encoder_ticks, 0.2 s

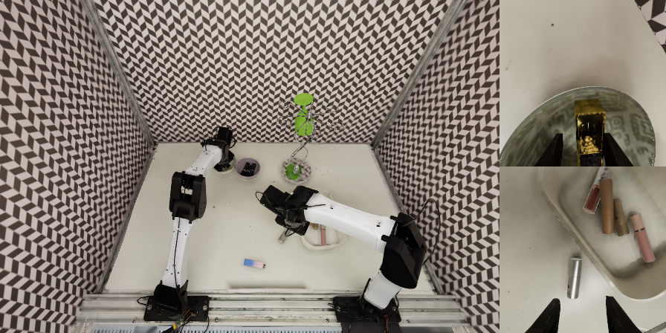R joints 52 100 80 -68 20 81, 245 -81 118, 29 -18 -94, -49 -87 1, 46. L joints -13 142 126 -48 -10 -60, 576 201 45, 45 7 -89, 69 -67 29, 36. Camera -115 70 877, 63 0 -78, 0 -100 0
2643,3181,2963,1272,2278,2968,46,1896,3667,3483,1504,1939,1364,36

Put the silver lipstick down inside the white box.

2695,3235,2982,1264,2300,3095,46,1888,3618,3539,1410,1935,1358,40
